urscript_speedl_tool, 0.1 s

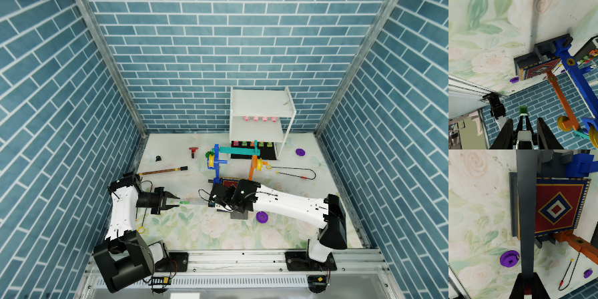R 61 732 301, 4 94 35, 4 -35 94, 10. L -194 728 313, 73 65 21, 4 -35 94, 26. Camera 892, 0 78 63, 100 0 0

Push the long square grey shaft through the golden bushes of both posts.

speedl(in_tool([0.000, 0.000, 0.000, 0.00, 0.00, 0.00]), a=5) # right
rq_move(255) # right
speedl(in_tool([-0.001, -0.007, 0.004, 0.03, -0.01, -0.02]), a=5) # left
rq_move(185) # left
